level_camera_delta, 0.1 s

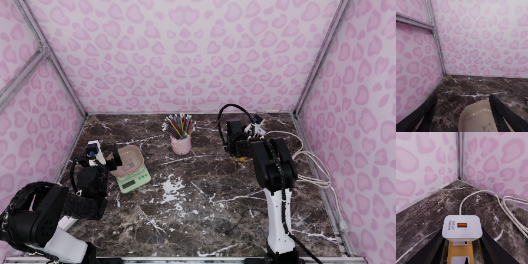R 263 802 661, 72 36 59, 64 -2 -77, 50. L -379 701 516, -18 -3 98, 98 5 18, 92. Camera 886, -1 76 64, 100 2 0

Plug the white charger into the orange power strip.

R496501503501497503458 L500500500
